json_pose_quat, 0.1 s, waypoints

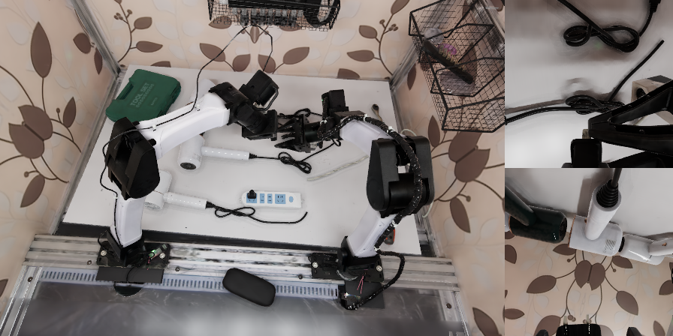R 347 -97 135, 6 89 -44, -98 -4 -21, 43. L 346 -71 154, 23 -45 -87, -7 -89 44, 14. Camera -131 -35 833, 47 2 -88, 5 -100 1
{"right": {"position": [0.347, -0.097, 0.135], "rotation": [0.425, -0.649, 0.549, 0.313], "gripper": 0.043}, "left": {"position": [0.346, -0.071, 0.154], "rotation": [0.230, 0.966, -0.007, 0.121], "gripper": 0.014}}

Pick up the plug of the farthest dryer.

{"right": {"position": [0.349, -0.137, 0.135], "rotation": [0.392, -0.652, 0.572, 0.306], "gripper": 0.054}, "left": {"position": [0.315, -0.052, 0.164], "rotation": [0.210, 0.972, 0.013, 0.102], "gripper": 0.000}}
